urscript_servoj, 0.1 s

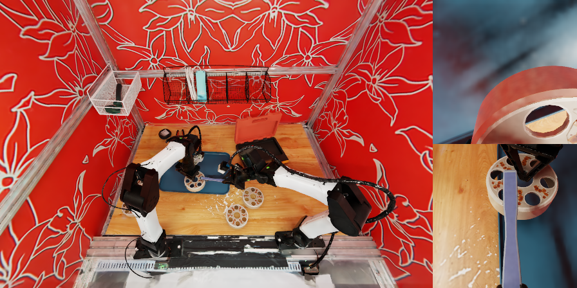R joints 40 82 51 -15 -30 -29, 234 2 140, 13 77 -63, 99 -17 1, 12. L joints -25 104 81 -69 -1 12, 296 173 88, -3 2 -100, -59 -81 0, 41. Camera -143 45 865, 64 -2 -77, -5 -100 -2
servoj([0.7042, 1.4399, 0.8942, -0.2701, -0.5229, -0.4990]) # right
rq_move(221) # right
servoj([-0.4336, 1.8179, 1.4166, -1.2114, -0.0190, 0.2033]) # left
rq_move(140) # left

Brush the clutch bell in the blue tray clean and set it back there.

servoj([0.7143, 1.4429, 0.8961, -0.2660, -0.5207, -0.4850]) # right
rq_move(255) # right
servoj([-0.4234, 1.8091, 1.4519, -1.2162, -0.0067, 0.2310]) # left
rq_move(199) # left
